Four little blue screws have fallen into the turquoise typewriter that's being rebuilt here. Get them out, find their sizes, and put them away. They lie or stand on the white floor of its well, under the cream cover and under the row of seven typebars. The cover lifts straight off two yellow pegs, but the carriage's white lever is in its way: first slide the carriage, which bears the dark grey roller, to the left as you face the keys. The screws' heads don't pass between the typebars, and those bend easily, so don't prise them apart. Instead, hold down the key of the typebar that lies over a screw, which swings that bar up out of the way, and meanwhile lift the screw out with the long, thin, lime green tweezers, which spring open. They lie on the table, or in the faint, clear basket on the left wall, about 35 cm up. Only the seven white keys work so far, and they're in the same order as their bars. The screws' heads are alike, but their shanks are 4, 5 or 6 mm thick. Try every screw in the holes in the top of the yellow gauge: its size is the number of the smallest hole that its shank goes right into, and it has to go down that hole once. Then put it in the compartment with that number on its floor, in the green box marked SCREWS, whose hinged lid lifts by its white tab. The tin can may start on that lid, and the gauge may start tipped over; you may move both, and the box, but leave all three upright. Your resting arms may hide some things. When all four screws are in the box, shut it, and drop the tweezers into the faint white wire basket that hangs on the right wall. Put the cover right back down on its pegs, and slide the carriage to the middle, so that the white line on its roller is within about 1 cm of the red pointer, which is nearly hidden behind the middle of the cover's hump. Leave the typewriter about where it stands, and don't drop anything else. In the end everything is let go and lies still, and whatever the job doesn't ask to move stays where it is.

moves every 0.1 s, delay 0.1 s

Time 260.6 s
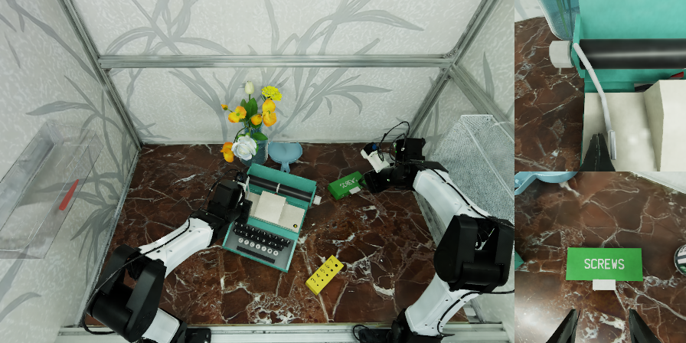C552 R592688386474582551589499546049 L488694369527566570594499465000

L499497502
L499499501
hold
hold
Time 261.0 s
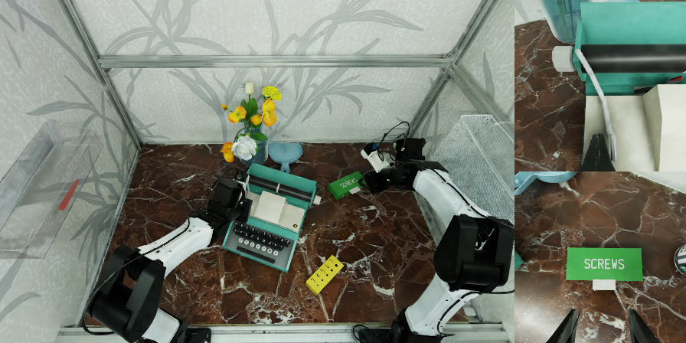C552 R592688386474582551589499546049 L488693370527565571594499465000

L494498499500501500500
L490496497
L481490493499502501500
L472488490498503501500
L464487484497504502500
L461487480496505502500
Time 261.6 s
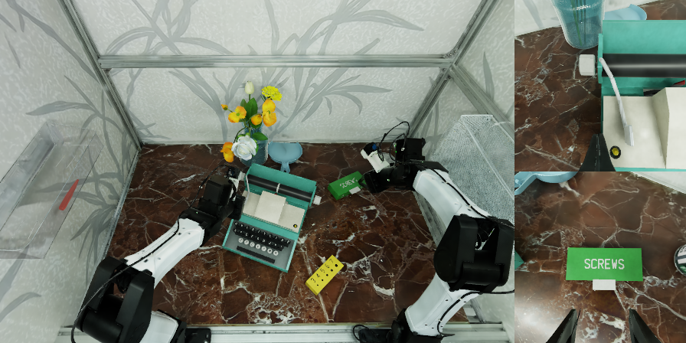C552 R592688386474582551589499546049 L481686370525563573594500467000

L461489477495505502540
L462492476494506501540
L470497478494506501536
L478500481494506501511
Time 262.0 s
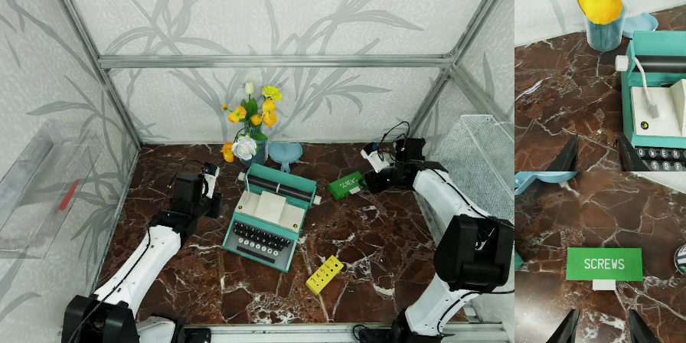C552 R592688386474582551589499546049 L466678366523562575595501469041

L490502486496506500506
L496502491497505500500
L500502495498505499500
L502502497498505499500
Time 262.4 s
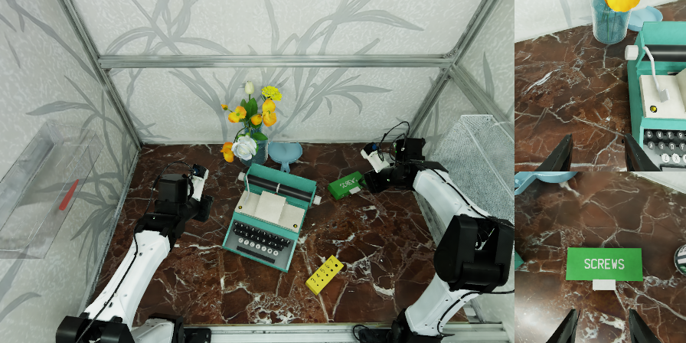C552 R592688386475582551589499546049 L460676363524564573595501468049

L503502498499504499500
L504501499499504499500
L503502499499503499500
L503502499499503499500
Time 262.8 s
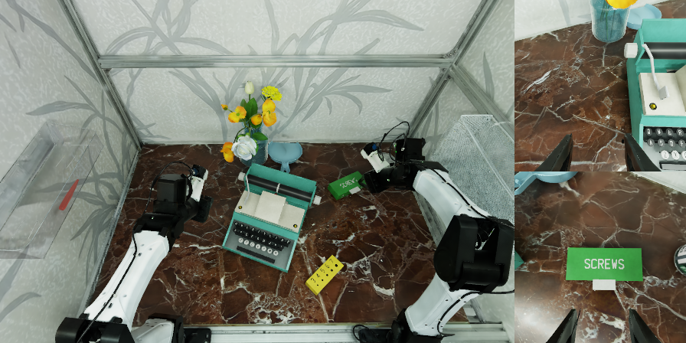C552 R592688386475582551589499546049 L460677362525565572594501467049

L503502500
L502501500
hold
hold
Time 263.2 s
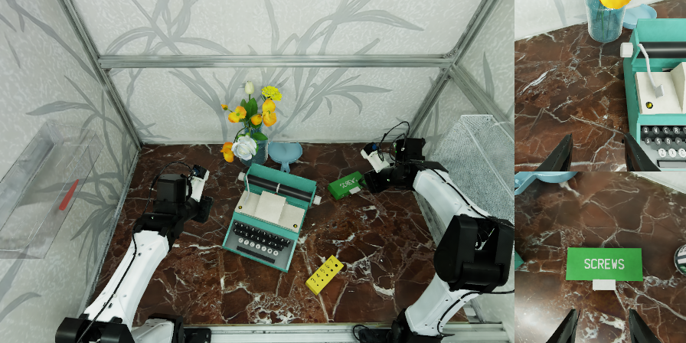C552 R592688386475582551589499546049 L461676362527565571594500465049

L499502501
L499502501
L499503501
L500502500
hold
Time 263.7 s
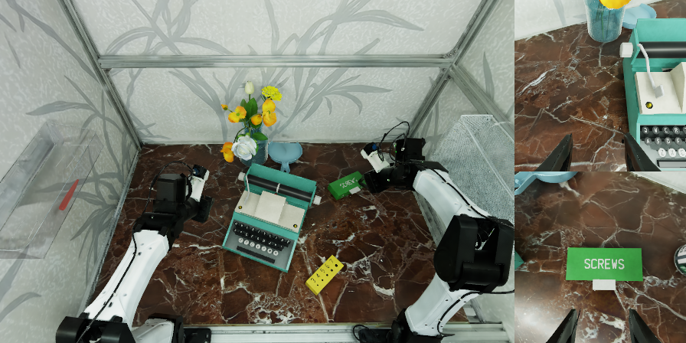C552 R592688386474582551589499546049 L461677362527565571594499465049

hold
hold
hold
hold
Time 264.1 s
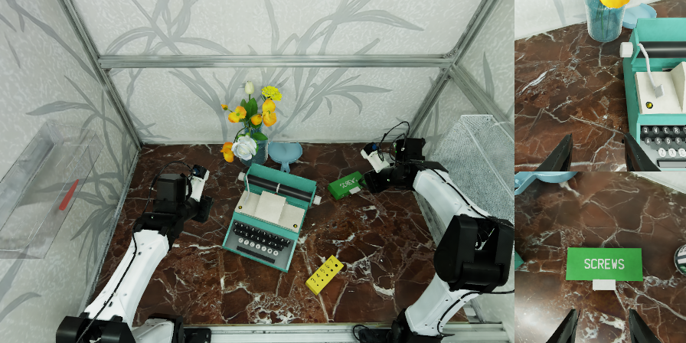C552 R592688386474582551589499546049 L461677362527565571594499465049

hold
hold
hold
hold
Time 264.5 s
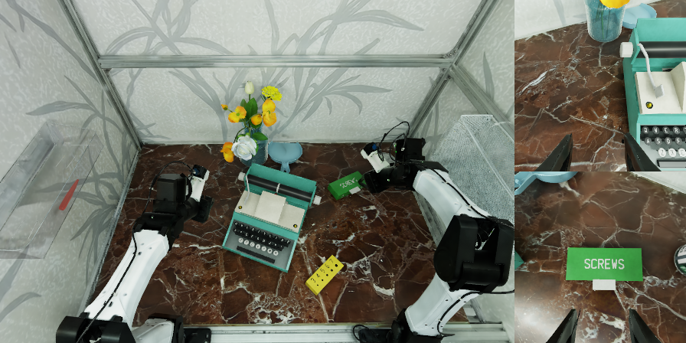C552 R592688386474582551589499546049 L461677362527565571594499465049

hold
hold
hold
hold
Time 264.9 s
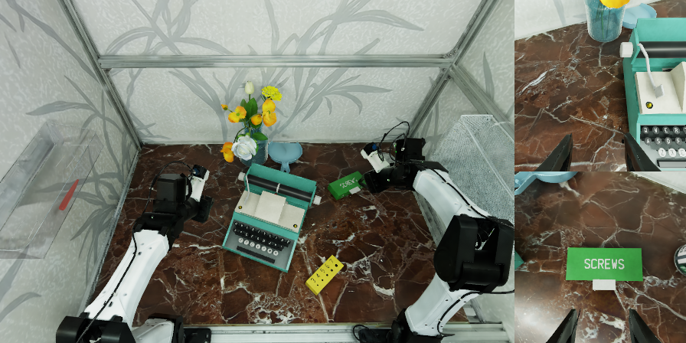C552 R592688386474582551589499546049 L461677362527565571594499465049

done
